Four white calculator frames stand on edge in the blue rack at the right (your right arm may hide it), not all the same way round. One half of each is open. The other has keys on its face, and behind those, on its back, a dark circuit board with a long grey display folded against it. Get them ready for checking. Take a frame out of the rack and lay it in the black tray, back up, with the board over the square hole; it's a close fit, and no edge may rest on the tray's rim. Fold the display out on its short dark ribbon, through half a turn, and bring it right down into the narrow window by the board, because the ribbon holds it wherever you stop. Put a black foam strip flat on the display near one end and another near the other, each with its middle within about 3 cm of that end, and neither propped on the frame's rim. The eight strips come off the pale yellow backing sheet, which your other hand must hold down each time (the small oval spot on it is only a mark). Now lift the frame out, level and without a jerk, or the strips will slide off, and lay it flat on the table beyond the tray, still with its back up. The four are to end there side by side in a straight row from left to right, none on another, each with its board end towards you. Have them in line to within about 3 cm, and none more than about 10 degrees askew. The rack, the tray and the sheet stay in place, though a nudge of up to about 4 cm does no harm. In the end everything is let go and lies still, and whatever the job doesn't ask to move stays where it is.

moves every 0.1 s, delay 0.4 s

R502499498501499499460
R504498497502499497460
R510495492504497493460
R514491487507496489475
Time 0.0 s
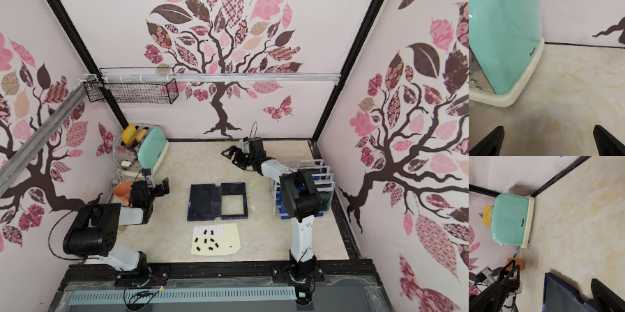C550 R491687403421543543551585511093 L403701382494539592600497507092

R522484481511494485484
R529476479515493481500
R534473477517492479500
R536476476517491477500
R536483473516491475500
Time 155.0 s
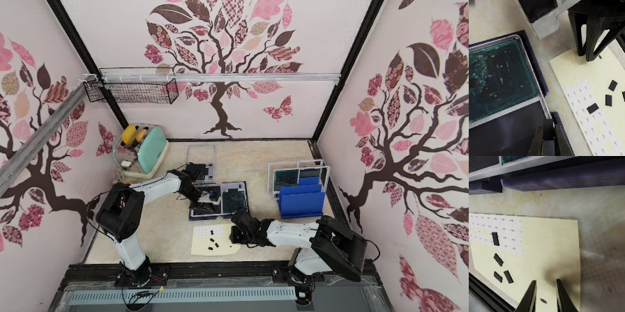C550 R497720316449585515586550510020 L477707346563575480473498404010

R497502503 L515492553505484500500
R497502503 L515494554505484499500
R497502503 L514496551505485499500
R497502503 L513496548505487499500
R497502503 L509502537505490499500
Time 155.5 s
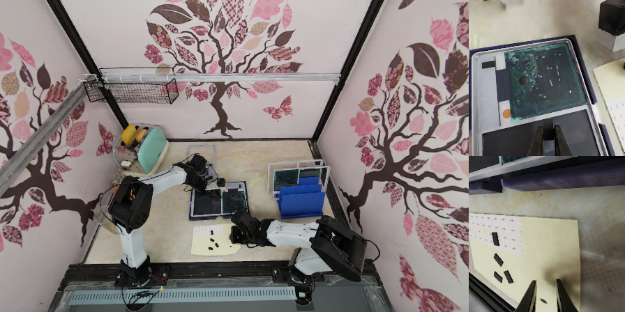C550 R497720316449585515586550510020 L483707363564576492490498401010

R497501503 L505505527505493499500
R497502503 L503508520505495499500
R497502503 L502508517505497499500
R497502503 L501505514505498499500
R497501503 L500503512505498500500
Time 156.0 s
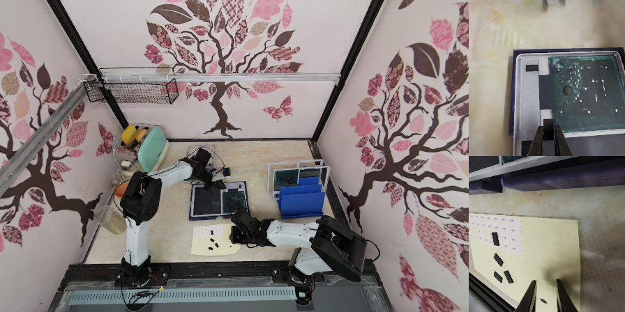C550 R497720316449585515586550510020 L487709374564577501504498400010

R497502503 L500501510504498500500
R497501503 L500500510504498500500
R497502503 L500500509504499500500
R497502503 L500500509504499500500
R497502503 L500501508503499500500
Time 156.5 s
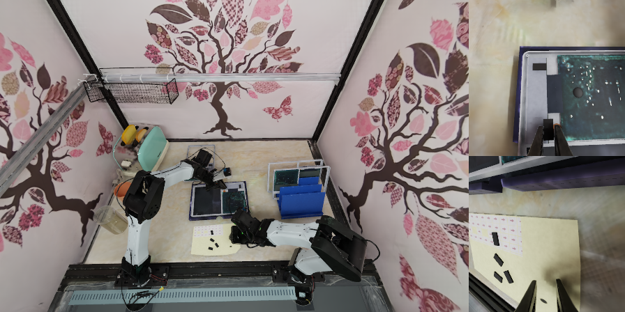C550 R497720316449585515586550510020 L487712376565576503506499400010

R497502503 L499502506
R497501503 L499504504
R497502503 L499506503
R497502503 L499505502
R497502503 L499506501
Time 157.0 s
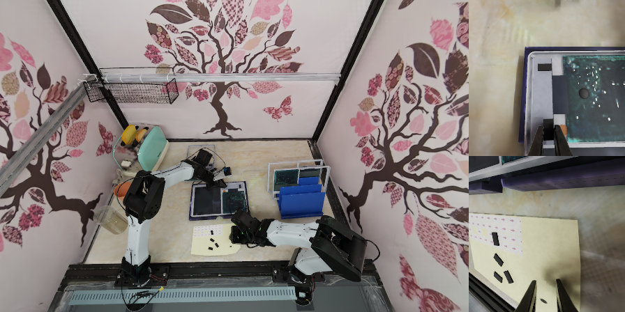C550 R497720316449585515586550510020 L487712378564576505506501400010

R497502503 L499507501
R497501503 L499506500
R497502503 L499505500
R497502503 L499502500
R497502503
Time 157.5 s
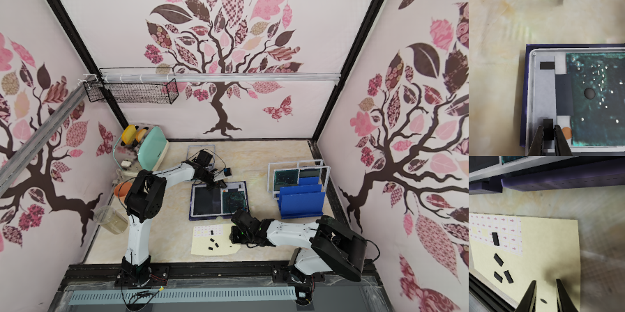C550 R497720316449585515586550510020 L487714379565576506506502400010

R497501503
R497502503
R497502503
R497502503
R497502503
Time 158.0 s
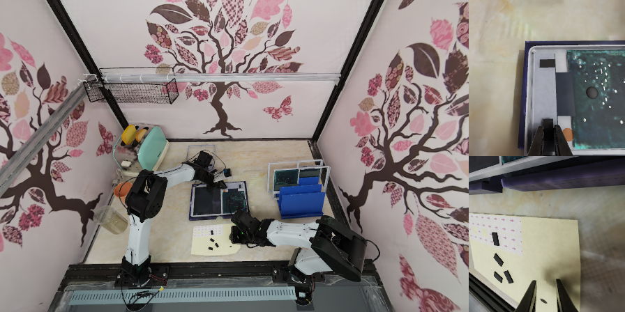C550 R497720316449585515586550510020 L487715379565576506507502400010

R497502503 L500500499500500500519
R497502503 L501499498500500500519
R498495503 L501497499500500500512
R498489502 L502494499
R498485502 L503489500
R497480503 L503484501
R494470504 L503474501
R494462505 L503464501
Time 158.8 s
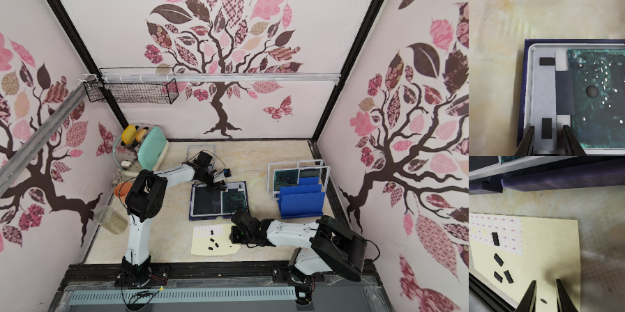C550 R497720316449585515586550510020 L487716378564576506507502400028

R495461506502499502500 L492462493
R497464507502497501500 L480462484502499499500
R499476506501497499500 L478467483
R498484511503493499500 L473474480502499500500
R497488518506489499500 L472481477
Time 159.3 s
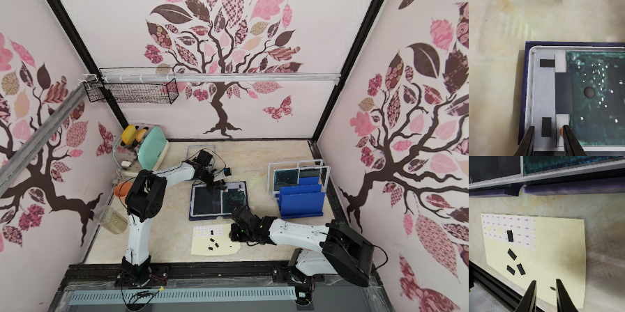C550 R495711317448584516585551510020 L487713378564577504507500400028

R494489523507487500500 L469485472501501501500
R491489525509484500500 L468482472502500500500
R489488526510482501500 L468479473503501499500
R489488526510481501500 L469481473503501499500
R489488527510481502500 L469482473503501499500
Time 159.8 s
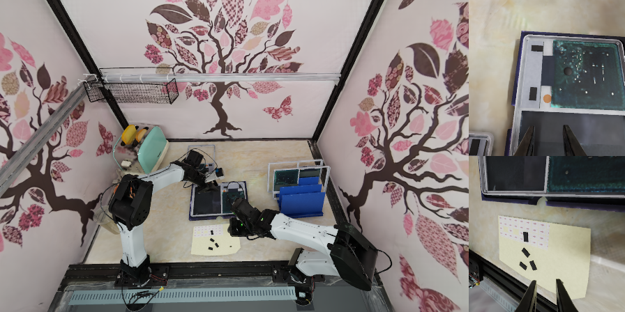C550 R495706321448584514585549518020 L475708370562578506512498401028

R488488527510480502500 L469483471
R489488525510481502500 L471484470502502499500
R489488526510481502500 L470484469
R489489526510480502500 L470485468501502499500
R489490526510481501500 L471486467
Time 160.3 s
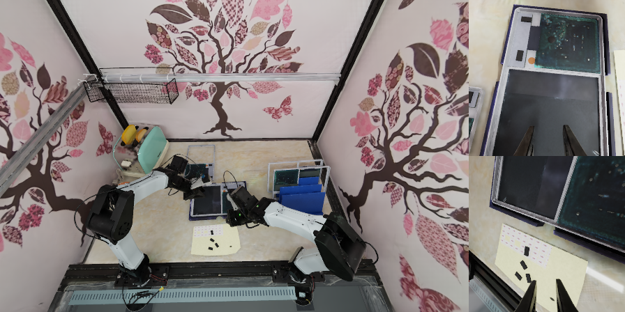C550 R493704331447584512580546538019 L460705361560579509517499401028

R490491525510481501500 L471486466500503499500
R490491525510481501500 L471486465500503499500
R491492525509481501500 L472487465499503499500
R491493526509481501500 L472488463499503498500
R491494525509481501500 L472489462499504498500
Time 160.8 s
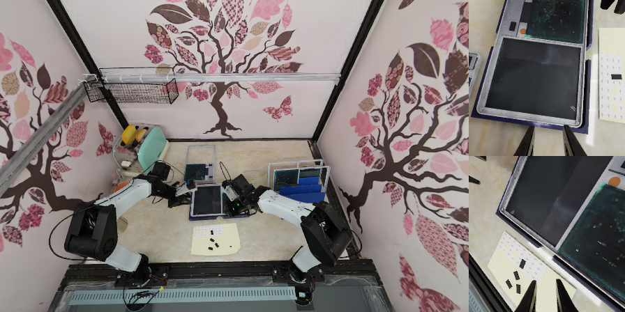C550 R490702341445583510571540558019 L446702352559580513521500402028

R492494524509481502500 L473490462499504498500
R491495527510479501500 L486490470499505498500
R490495531511477501500 L498492478499506497500
R488497535512475501500 L506493485499506497500
R489498535512474501500 L507493489500505497500
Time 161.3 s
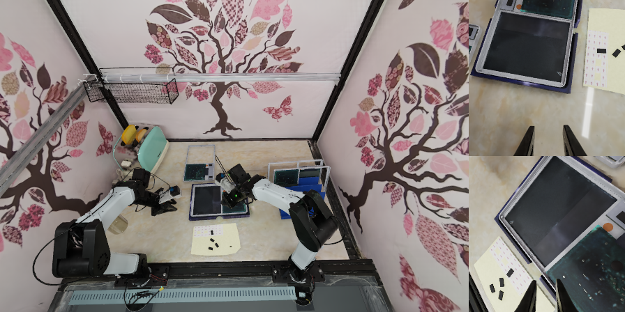C550 R487701352443582507555532577019 L430699342556581515525500403028

R490500533511473501500 L507493490500504497500
R491501532511473501500 L507493491500503497500
R492502531511473500500 L506494493500503497500
R492503530511473500500 L504496495500502497500
R495503518507480500500 L503498497
